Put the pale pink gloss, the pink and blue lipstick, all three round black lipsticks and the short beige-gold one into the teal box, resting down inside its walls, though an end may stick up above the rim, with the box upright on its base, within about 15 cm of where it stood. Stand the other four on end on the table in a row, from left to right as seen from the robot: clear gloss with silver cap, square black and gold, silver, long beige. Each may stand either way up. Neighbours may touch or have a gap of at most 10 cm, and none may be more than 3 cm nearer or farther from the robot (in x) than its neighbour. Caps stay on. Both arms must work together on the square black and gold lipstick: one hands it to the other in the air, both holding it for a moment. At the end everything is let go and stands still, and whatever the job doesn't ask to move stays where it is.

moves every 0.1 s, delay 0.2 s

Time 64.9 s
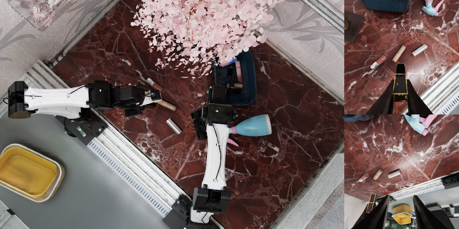C581 R530792282487599497531501405050 L479801312546588507516500401022

R527495482504487487500 L455542531487483532490
R515501493501492491500 L463536523488486526490
R509502501500494494500 L477523510491493515490
R507501502500496495500 L486514502494498508490
R506500501500497496500 L491509497496501504490
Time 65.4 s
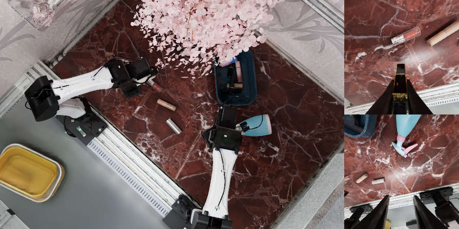C581 R542789270505600503549500413050 L464816329505600504545501410022

R505500501500498496500 L492510495496501504490
R504500500500499497500 L492512496496501504490
R502501500 L492513496496501504490
L491513495496501504490
L490512494496501504490
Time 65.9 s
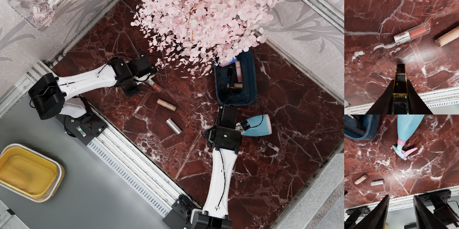C581 R543789271508600504551499414050 L463819330503600502546501411022

L490509494496501505490
L490507494496501505490
L491504495496501505490
L490504495496501504490
L491504495496501504490
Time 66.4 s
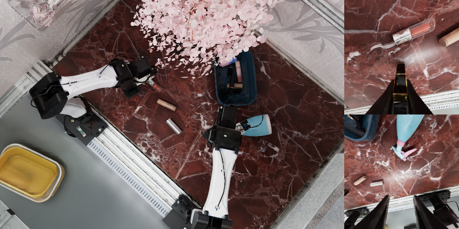C581 R544789271509600503551498414050 L463822330502600502545501411022

L490504495496501504490
L491504495497500504490
L492503496497500504490
L492503496498500504490
L493503496498500504490
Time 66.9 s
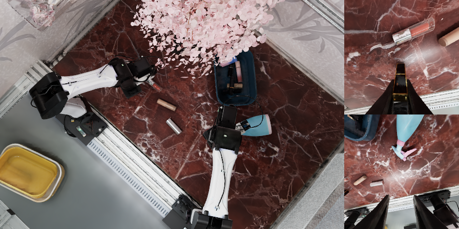C581 R544789271509600503551498414050 L463822330503600501545500411022

L493503496498500504490
L493503496498500504490
L493503496498500504535
L493503496498500504535
L493502496498500503528
L499498499
L504496502
L504496502502500497500
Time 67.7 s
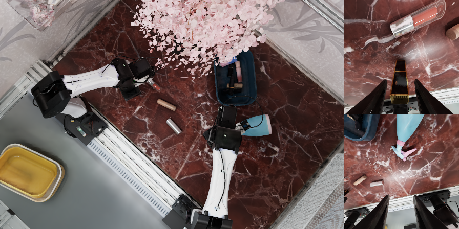C581 R544790271509600503551498414050 L460824328497600498545499411056

L504496502502500497500
L504496502502501498500
L504496501500511501500
L504496501499521503500
L517495504498538508500
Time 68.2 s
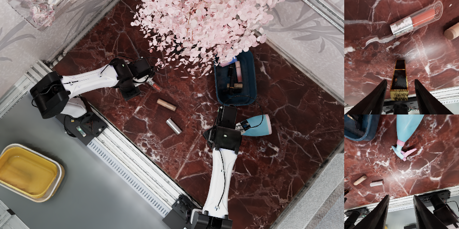C581 R544790271509600503551498414050 L460824328498600498544499410056

L529496507498551512500
L542497510499561515500
L544498512501566517500
L546499511503564516491
L546500510505561515491
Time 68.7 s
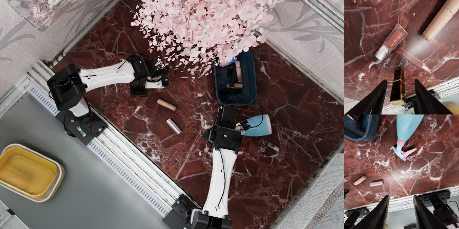C581 R544790271508600503551498414050 L473822330489599498495498400056

L535501505505545512494
L525501502504531509500
L509501501503517507500
L501502502502510506500
L498503502502505505500
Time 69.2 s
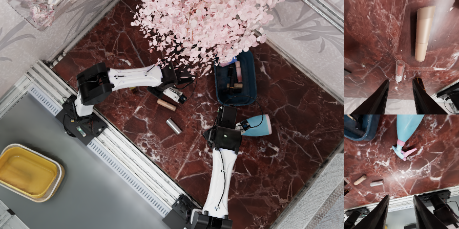C581 R543789271508600503552499414050 L492822330483598512440499420047

L498503501501503505500
L499503500501502504500
L499504500501502504500
L499503500501502503500
L499502500
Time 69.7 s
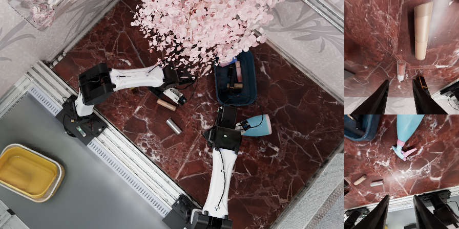C581 R543789271508600503552499414050 L492822331481597514436498423047

hold
hold
hold
hold
hold
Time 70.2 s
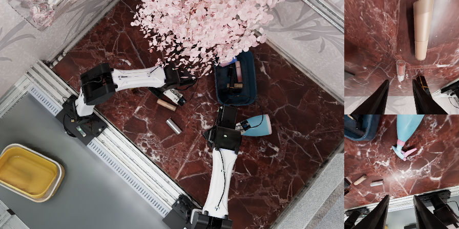C581 R543789271508600503552499414050 L492823331479597515435497424047

L504503501500500499500
L507506503501500497500
L506515504501500497500
L505522506501500496500
L497528506500500499500
L490531505
L491524504500499501500
L492517505500498501500
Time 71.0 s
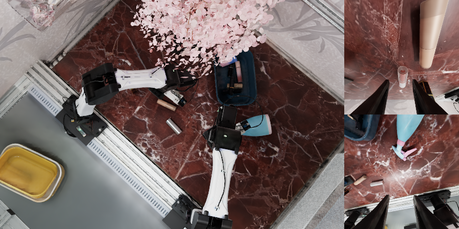C581 R543789271508600503552499414050 L492828331480597515434498425047

L497510506
L496507505
L495505504
L495505504
L495505504
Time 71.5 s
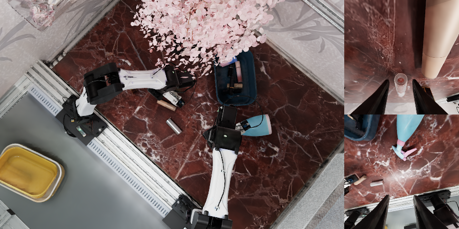C581 R543789271508600503552499414050 L491832331479597515434497425047

L495505504
L495504503500499500460
L498502501500499500460
L500500500500500500474
L501500500500500499479
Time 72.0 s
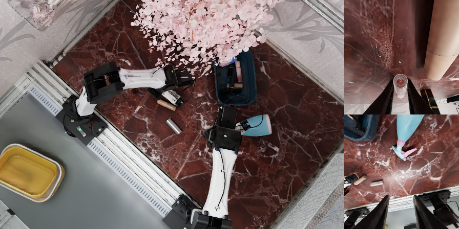C581 R543789271508600503552499414050 L490834332478596515435497424026

L501500500500500499479
L501500500500500499479
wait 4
R497504509502489500500 L501496494494499495490
R493508517505479501500 L502493488487497491490
R479526524503461502500 L493474488480492482490
R466541529500448503500 L484455487474487474490
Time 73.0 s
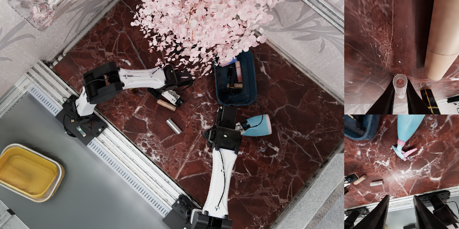C581 R543790271508600503552499415050 L489834332479596515434497424022

R457552524493438503500 L478437489472483465490
R454557519487434504500 L482425492473483459490
R455543518486432503500 L487428496477485453490
R457527520487431502500 L490435498481487450490
R456515532492431501500 L486453495484489450490
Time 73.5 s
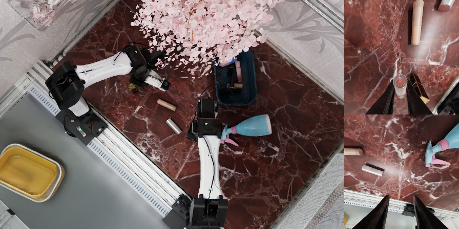C581 R528805278503600499595497467050 L480815335516598490454498411022

R456511542496431500500 L485463495486490448490
R458524536495439498500 L485471499494492446490
R461537528493447496500 L485473505502493444490
R474536514492464496500 L482489508511492446490
R485527509494478497500 L478504511517491449490
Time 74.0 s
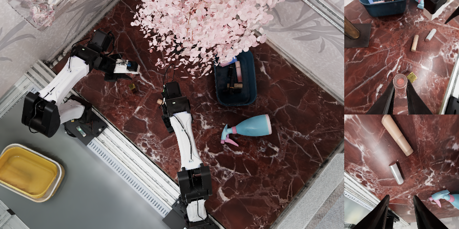C581 R506813291504600495588498548050 L465805338568572488482500402022

R497513506497489498500 L480518507509489461490
R501505507499494499500 L484522506501489470490
R502504506499497499500 L493511508503494480490
R502505505 L499502509508498486490
R503506504 L503495509512500490490
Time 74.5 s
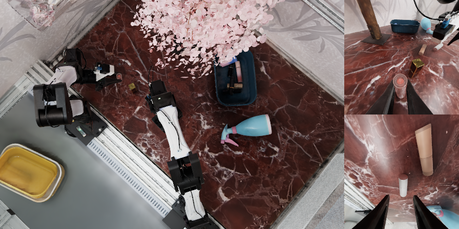C581 R500820292509599491573500568050 L453818340593537506508497400022

R503506503 L503498507509500492490
R502507501 L503499503503500492490
R502504499 L503500501500500494490
R502501499 L502500500500500497490
hold
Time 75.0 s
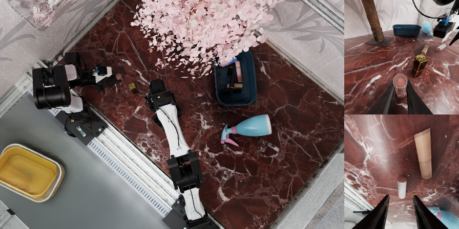C581 R500822293509599491572500569050 L453820341596528509509502400022

hold
hold
hold
hold
hold
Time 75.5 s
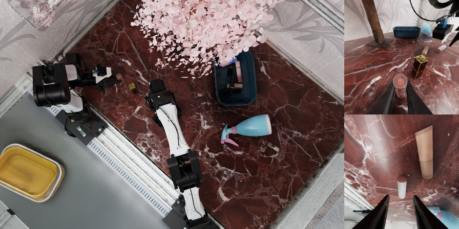C581 R500822293510599490572500569050 L454820341596526510510503400022

hold
R499503504503501501500 L500500500499500500535
R498506508505501502500 L500500500499500500535
R500515506505501502500 L500500499499501500528
R502523502504501502500 L501498498
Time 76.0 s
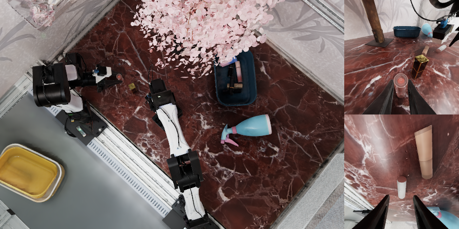C581 R500822293510599490572500569050 L454820341596526510510502400027

R504527496501501501500 L501490488495502497500
R504525495501501501500 L501483479491504497500
R502518497501500501500 L494472486488502500500
R502513496500500500500 L488464496487499504500
R500507498 L485464512493495513500
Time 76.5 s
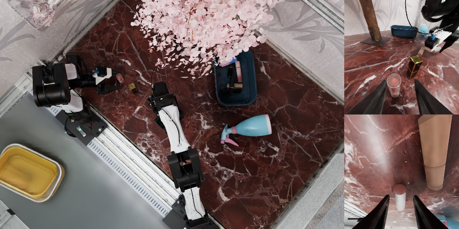C581 R502830292509599490573500568050 L454819338596528506507495400055

R500506498 L487469518497494521500
R500506497 L494481515496494526500
R500505497 L499492514493493528500
R500505497 L500502514488485528500
R500505497 L497505521489477529500
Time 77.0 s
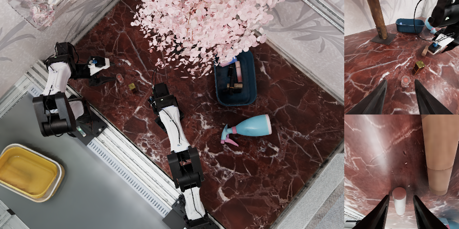C581 R502832292509599491573500568050 L449807344587548510512500401055

R500504497500500500460 L496503522492470529500
R500502499500500500460 L497499523495466528500
R499500500501500501469 L498496521495465526492
R498499500500500501479 L499494521495464525492
R499500500500500501480 L499492516492465525494
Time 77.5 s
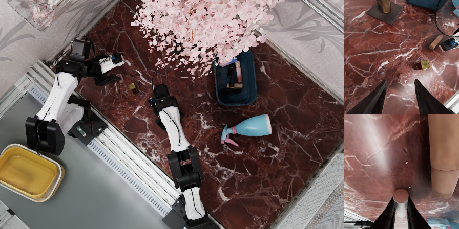C581 R503833291510599490573499568022 L451810344560579514530494405054

R499499500500500501480 L498493509488467525500
R499499500 L504482512491473520500
R498500500 L511473516494480514500
R499500500 L512471517500487507500
L510478514502492502500
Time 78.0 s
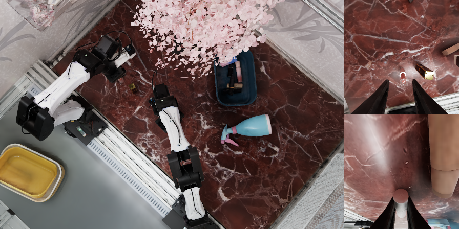C581 R503833291510599490573499568022 L453808346526595515558497419047

L503491507501495501500
L501496504
L503496505
L505494507503500499500
L506494507503500498500
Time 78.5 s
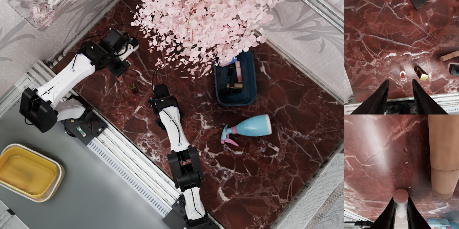C581 R503833291510599490573499568022 L455803348520597515565498424047

L506494507504500498500
L505494507503500498500
L505496506503500499500
L504497504
L503499503
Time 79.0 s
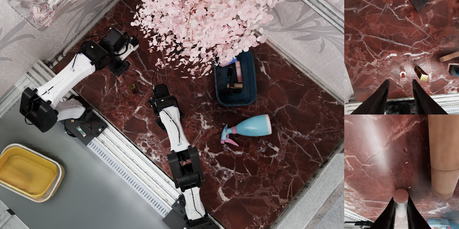C581 R503833291510599490573499568022 L455802349520597516566499425047

hold
hold
hold
hold
hold
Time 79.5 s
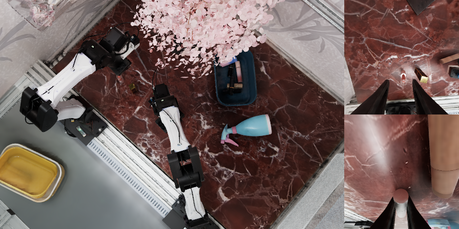C581 R503833291510599490573500568022 L456801350521596518566500424047

R493496504504503504490
R488491508507505508490
R481473517515510514490
R477455526522514518490
R476439540532518520490
R476429550539520521490
R478442550541521521490
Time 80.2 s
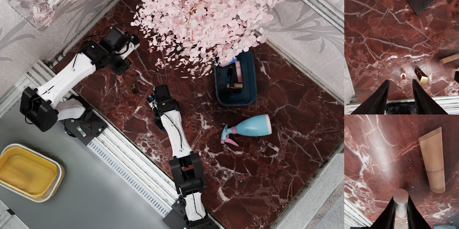C581 R497827294495600502577503563022 L456801350521596518566500425047

R480458547540521520490
R481472542538521519490
R481473544539521518490
R478466545543521518490
R479457547547522517490
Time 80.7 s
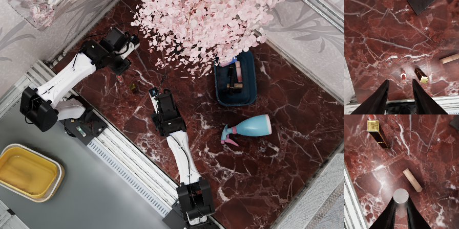C581 R492813303479589541588500547022 L456801350521596518566500425047

R482451546549523517490
R484447545550524516490
R486445542551525516490
R488445539552526515490
R488465533546524513490
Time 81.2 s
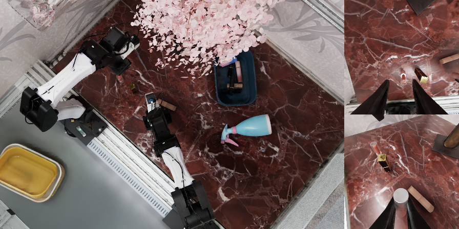C581 R482812310477558578596498529022 L456801350521596518566500425047

R489482525541522512490
R492499518529517509490
R495509512520513506490
R501500510515510506490
R503492510513509506490
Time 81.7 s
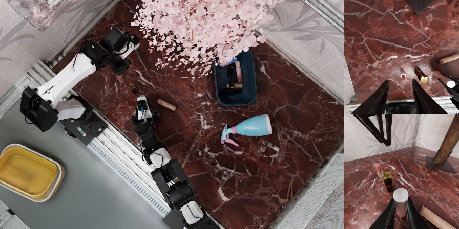C581 R474817317487525596599496514022 L456801350521596518566500425047

R503490510511508505490
R503496508509507504490
R502499507507506503490
R502502506504506502490
R503502505503506501490
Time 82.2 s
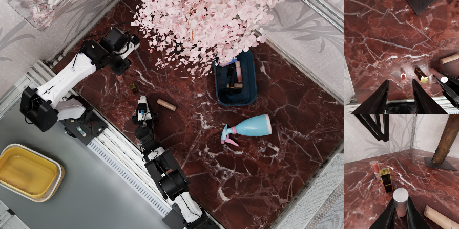C581 R474820318490517598599498511022 L456801350521596518566500425047

R503502505502506501490
R503502505502505500490
R503502505502505500490
R503502504502505500490
R503501504501505500490
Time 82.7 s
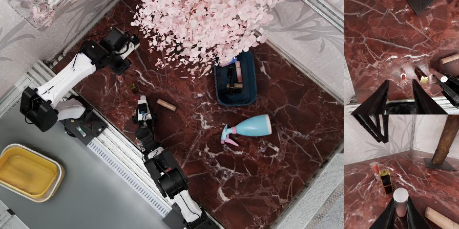C581 R474820318490515598599498510022 L456801350521596518566500425047

R503502503501505500490
R503502502500504500490
R502502501
R502501500
hold
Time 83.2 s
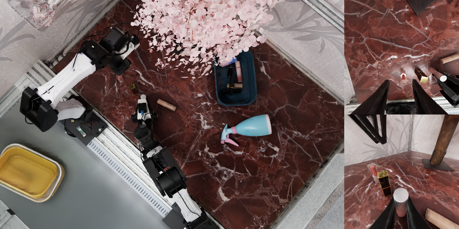C581 R474820319494513599600498507022 L456801350521596518566500425047

hold
hold
hold
R500501500499500500535
R500501500499500500535
R500500500500499500528
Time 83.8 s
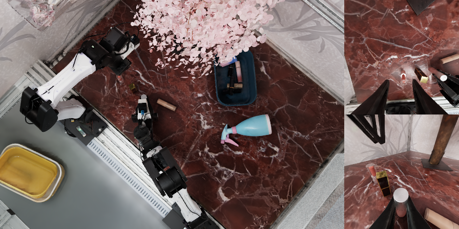C581 R475821319495513599600498505025 L456801350521596518566500425047

R499496501
R499494501503499502500
R498494501503499502500
R499494501502499502500
R499496501
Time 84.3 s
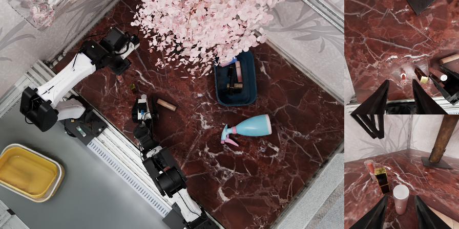C581 R475822319495516599600497505056 L456801350521596518566500425047

R499498500
R501498498499500499500 L502505495499504501500
R503501495496501498500 L504509489498508502500
R512493485492504496500 L509518469494518508500
R519484475487507495500 L512526450490527514500
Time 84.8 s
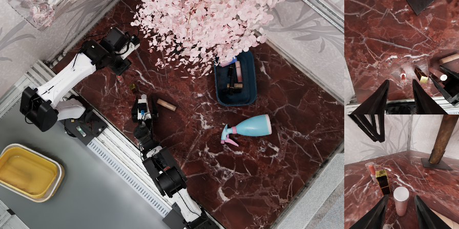C581 R475821319495514599600498505056 L457801350521596518565500424047

R535467459486512497500 L517524438489535519500
R548457448486516499500 L518518437490538521500
R562474438482519499500 L524507446493540522500
R570495434478520498500 L531499457496541521500
R574514432474521496500 L544502469500542519500
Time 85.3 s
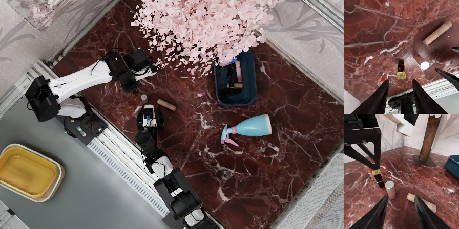C581 R485810307504526597600497497056 L468808329507600500529498404047

R577523429471521495500 L551508477502542519500
R570507442478520498500 L553525483503540520500
R561490453486518501500 L553537486504538520500
R542487470493513501500 L537539488504529517500
R527491481495508500500 L525533490503521513500
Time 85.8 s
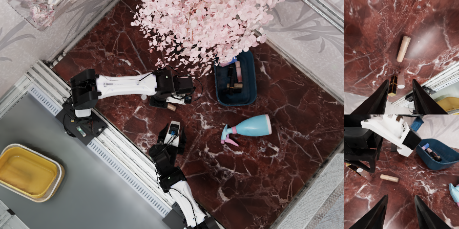C581 R508805286522546586597498476056 L495813316487599503475500403047

R514500488495504498500 L507516496502512509500
R509502492496503498500 L499504501501506506500
R506498495498502499500 L492500503501503505500
R505496496 L490501503500502506500
R505495497 L490502502500502505500
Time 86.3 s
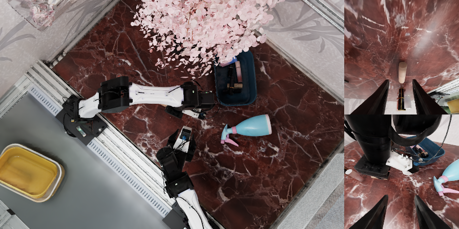C581 R516803281528549582595499468056 L507823311480597509456499410047

R505495497 L491502502500502505500
R504494498 L492502502500502504500
R503494500 L493502502500501504500
R502495501 L495503501
R501497501 L497503500
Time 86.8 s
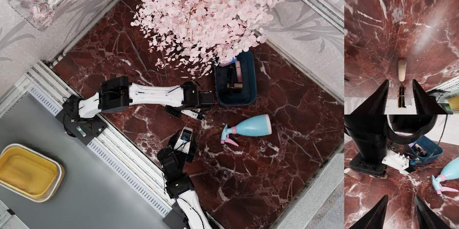C581 R517803280529551581595498468056 L505822312477597510454498411047

L499502500
hold
hold
hold
hold
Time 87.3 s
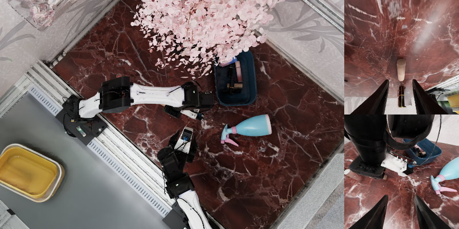C581 R517802280530550581594498467056 L504823312475596510453497412047

L503502500500500497500
L506505501500500495500
L503513502500500495500
L501519503500500495500
L497521504500500496500
L496520505500500497500
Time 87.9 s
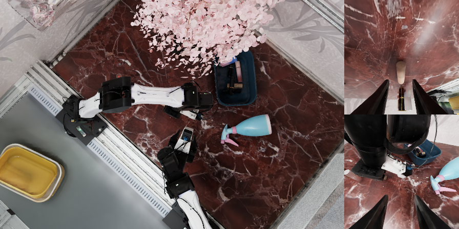C581 R517802280530550581594498467056 L504826311475596510453497412047

L498513506500500497500
L500507505500499497500
L503502504500499496500
L504499503500499496500
L503498503500499497500
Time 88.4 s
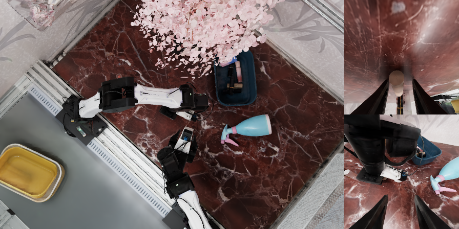C581 R517802280530550581594498467056 L500834312473596510453496412047

L503498503500499497500
L503498503500499497500
L503498503500499497500
L503498503500499497460
L503498503500499497460
L502498500500500498474
L501498498499500498482
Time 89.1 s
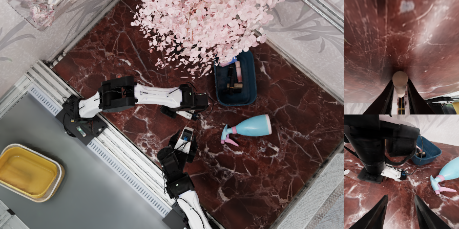C581 R517802280530550581594498467056 L500834313474596511453497412026

L501498498499500499482
L501498498499500499482
L501498498
L501498498
L501498498
